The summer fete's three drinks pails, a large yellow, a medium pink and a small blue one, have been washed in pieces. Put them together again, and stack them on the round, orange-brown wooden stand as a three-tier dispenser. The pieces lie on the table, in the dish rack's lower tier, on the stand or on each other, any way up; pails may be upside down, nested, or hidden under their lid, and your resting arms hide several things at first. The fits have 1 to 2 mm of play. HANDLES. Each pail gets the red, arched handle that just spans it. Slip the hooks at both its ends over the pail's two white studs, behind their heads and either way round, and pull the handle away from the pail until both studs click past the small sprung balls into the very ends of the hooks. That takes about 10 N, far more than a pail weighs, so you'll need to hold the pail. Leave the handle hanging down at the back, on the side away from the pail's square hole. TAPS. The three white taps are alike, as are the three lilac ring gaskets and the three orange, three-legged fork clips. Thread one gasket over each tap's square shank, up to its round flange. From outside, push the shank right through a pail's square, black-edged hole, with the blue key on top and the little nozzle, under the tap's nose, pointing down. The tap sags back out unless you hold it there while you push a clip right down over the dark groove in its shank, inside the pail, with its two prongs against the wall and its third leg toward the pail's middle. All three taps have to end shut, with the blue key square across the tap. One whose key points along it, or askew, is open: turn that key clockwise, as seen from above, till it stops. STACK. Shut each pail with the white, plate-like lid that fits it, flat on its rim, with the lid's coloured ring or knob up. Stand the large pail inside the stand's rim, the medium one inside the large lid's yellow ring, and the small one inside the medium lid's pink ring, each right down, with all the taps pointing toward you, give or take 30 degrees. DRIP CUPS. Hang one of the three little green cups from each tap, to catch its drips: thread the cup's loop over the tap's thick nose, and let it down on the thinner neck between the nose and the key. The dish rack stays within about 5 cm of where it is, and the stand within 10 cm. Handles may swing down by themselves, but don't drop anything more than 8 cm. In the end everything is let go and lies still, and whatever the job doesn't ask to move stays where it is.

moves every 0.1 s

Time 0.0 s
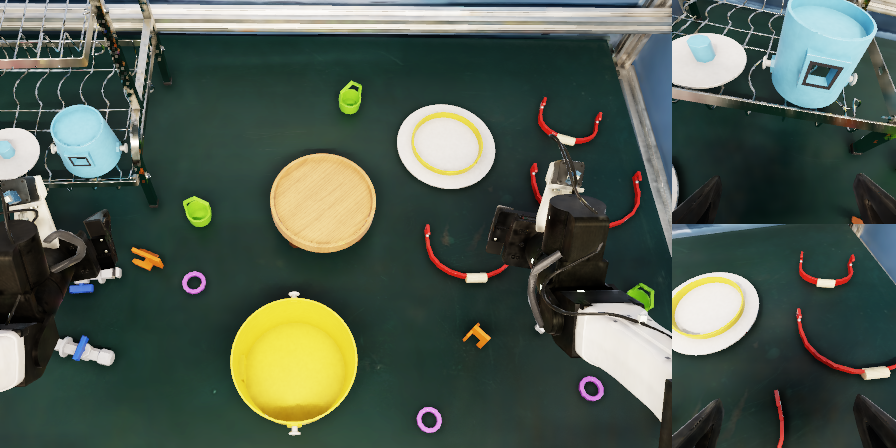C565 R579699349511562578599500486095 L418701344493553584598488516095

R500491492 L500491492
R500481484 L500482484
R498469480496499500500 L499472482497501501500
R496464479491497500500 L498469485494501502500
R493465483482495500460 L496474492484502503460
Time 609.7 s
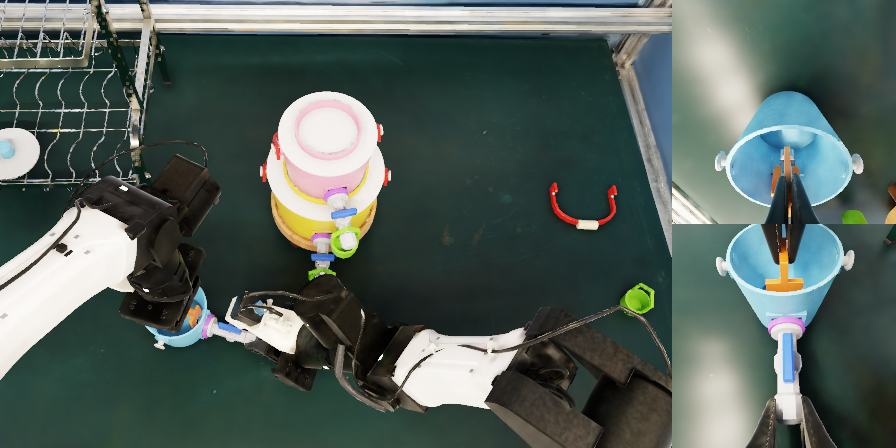C565 R482710306425563520528502596018 L459699313502600498528502596004

L499494501
L498496500
L497500497
L497501497
L497504497
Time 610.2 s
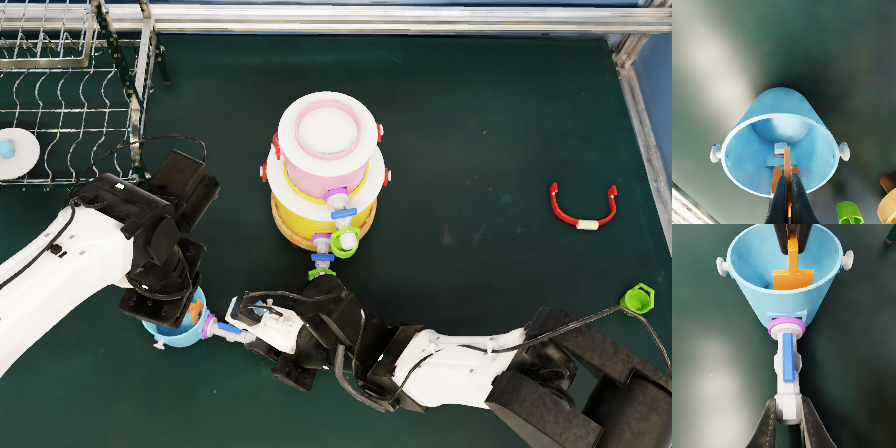C565 R482710306425563520528502596018 L459697314503600500529499596004

L497506497
L497506497
L497506497
L496506497
L497506497
L497506497
L497506497
L497506496
L497506497
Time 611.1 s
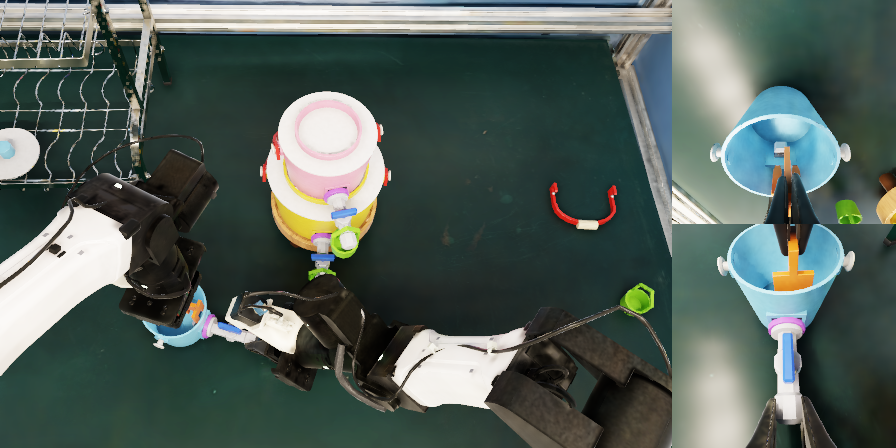C565 R482710306425563520528502596018 L459697314505600500529499596004

L497505497
L497505497
L497505497
L497505497
L497505497
L497505497
L496503496
L496501496
L496501496
L496501496
L496504496
L496506496
L496506496
L496506496
L496506496498500502496
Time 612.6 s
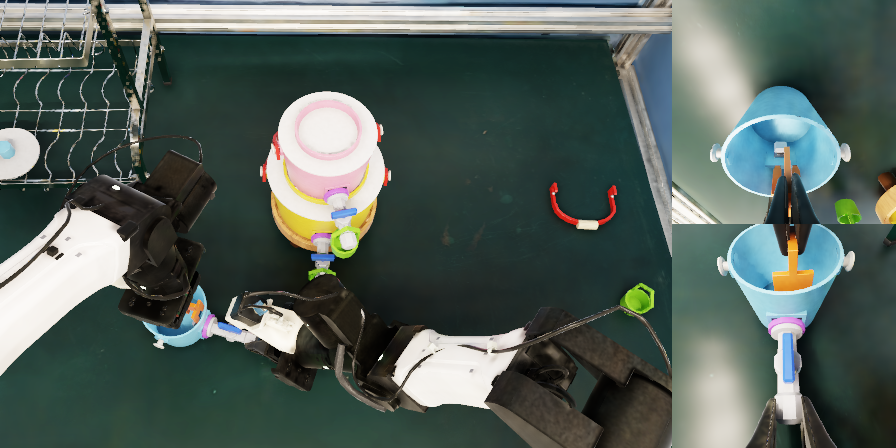C565 R482710306425563520528502596018 L459697314505600500529498596004

L496506496498500502496
L496506496497500502496
L496506496497500503496
L496506496497500503496
L496506496497500503496
L496506496497500503496
L496506496498500503496
L496506496498500503496
L496506496498500503496
L496506496498500503496
L499497498499500501496
L501488499501500500496
L501489499
L500489499
L498490498499500501496
L495491498498500502496
L494491498497500503496
L497491501
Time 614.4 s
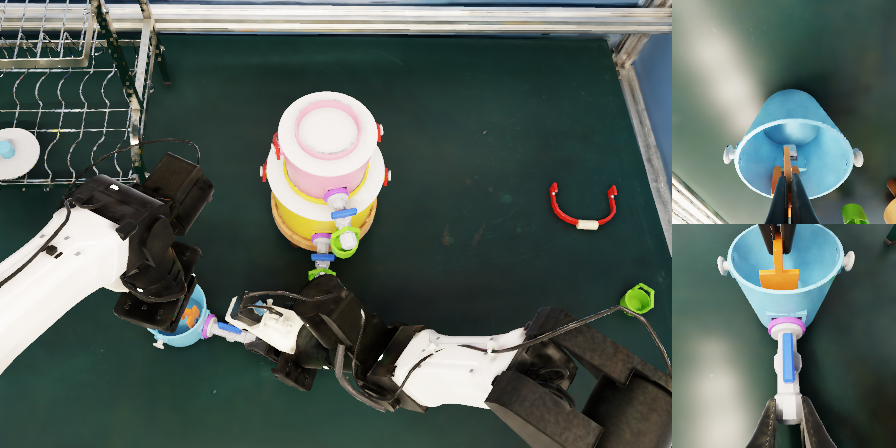C565 R482710306425563520528502596018 L458698312503600496528503596004

L500490504
L502489507503500499496
L503489508504500499496
L503489508504500499496
L502490507504500499496
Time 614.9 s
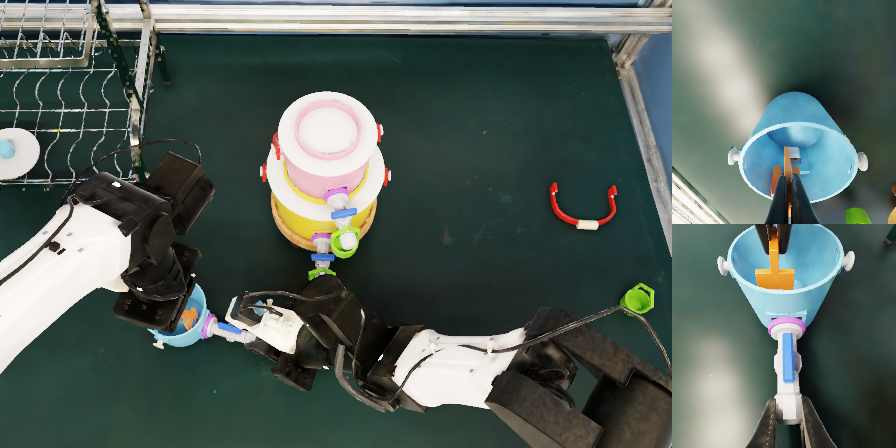C565 R482710306425563520528502596018 L457698312502600495528504596004

L502491506503500499496
L502491506503500499496
L502491506503500499496
L502493505503500499496
L501495503
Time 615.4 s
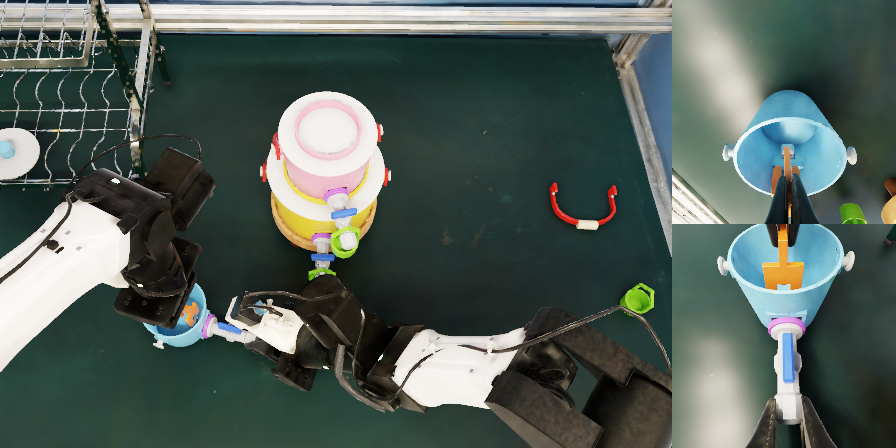C565 R482710306425563520528502596018 L458697313503600497529503596004

L500496501
L500496501
L500497501
L500497500
hold
hold
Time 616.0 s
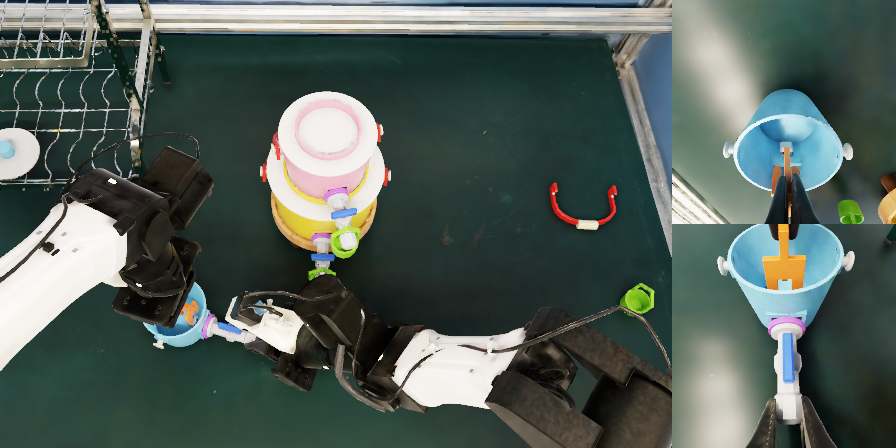C565 R482710306425563520528502596018 L458696313503600498529501596004

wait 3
L499502501
L498504501
L499507501
L500510500
L501511500
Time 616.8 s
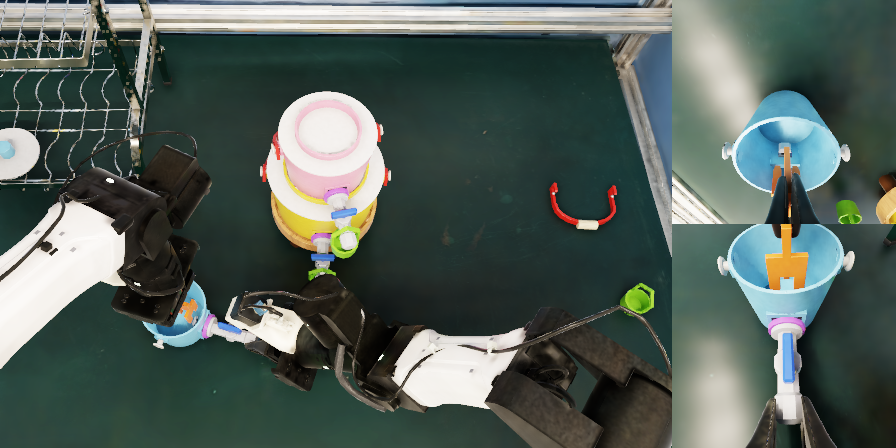C565 R482710306425563520528502596018 L457696314503600498528501596004

L502511499
L503511498
L503510498
L503510497
L502510497
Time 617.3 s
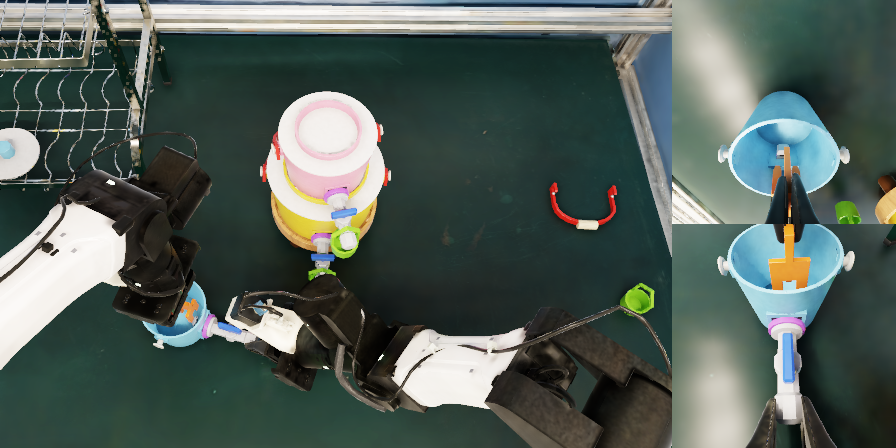C565 R482710306425563520528502596018 L458696314504600499528500596004

L501510497
L501509497
L501509497
L502507498
L502506499
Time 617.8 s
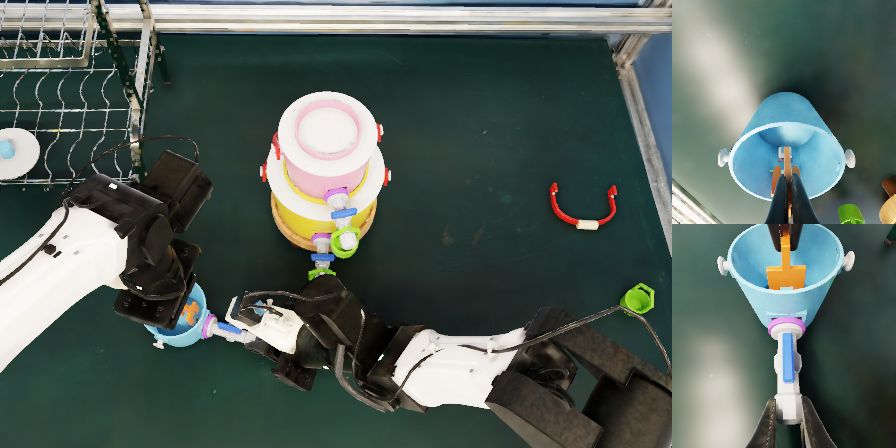C565 R482710306425563520528502596018 L458698314503600499529500596004

L501504500
L500503499
L500502499
hold
hold
